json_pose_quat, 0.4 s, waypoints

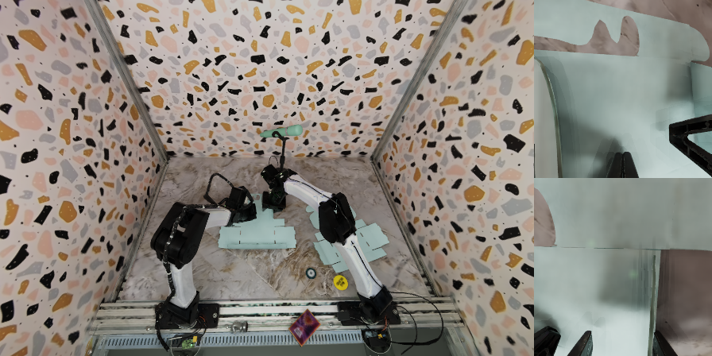R 406 26 20, 3 25 -97, -5 -97 -25, 43. L 389 99 16, 46 -42 -78, -6 -89 45, 0. Camera -129 63 868, 65 -3 -76, -2 -100 2
{"right": {"position": [0.406, 0.026, 0.020], "rotation": [0.126, -0.992, 0.029, -0.011], "gripper": 0.043}, "left": {"position": [0.389, 0.099, 0.016], "rotation": [0.231, 0.943, 0.028, 0.239], "gripper": 0.000}}

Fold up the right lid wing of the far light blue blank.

{"right": {"position": [0.414, 0.024, 0.042], "rotation": [0.151, -0.986, 0.026, -0.063], "gripper": 0.044}, "left": {"position": [0.385, 0.102, 0.007], "rotation": [0.229, 0.947, 0.035, 0.223]}}
